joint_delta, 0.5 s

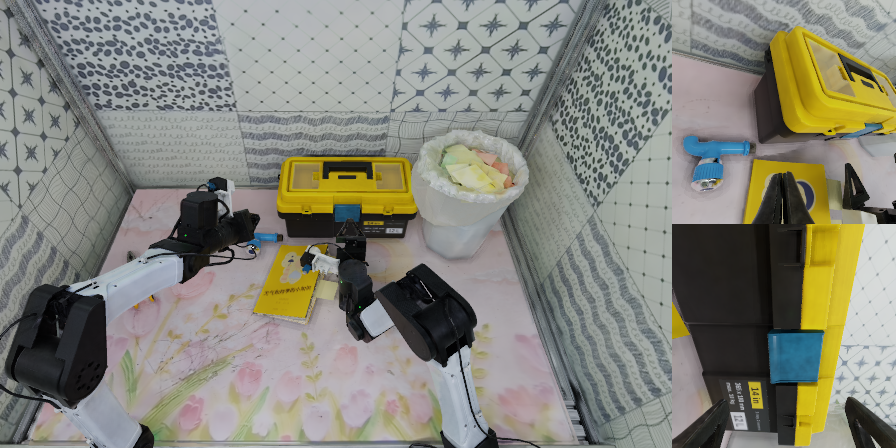R joints 33 122 50 71 33 -90, 475 -99 118, 100 0 -3, 3 0 100, 87. L joints -18 99 66 5 11 -28, 481 126 172, 76 -43 -49, -16 -85 50, 0. Camera -111 -64 884, 63 0 -78, 0 -100 0

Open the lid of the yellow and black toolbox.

R507509515506514484500 L500500501500502499500
